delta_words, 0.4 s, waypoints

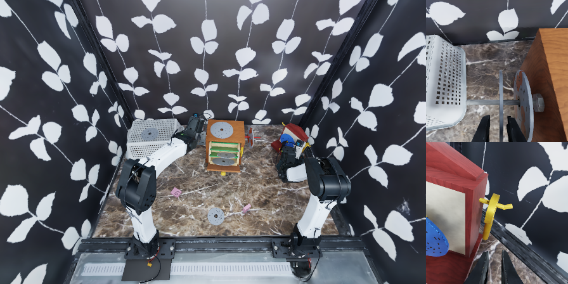R 483 754 546, 76 24 61, 65 -21 -73, 17. L -75 669 600, 5 65 76, 100 0 -6, 20. Camera 856, 1 77 64, 100 -1 0

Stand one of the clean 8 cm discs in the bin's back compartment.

R right 0 tipaway 0 close 1 L right 3 up 3 away 1 tipaway 1 cw 1 open 1
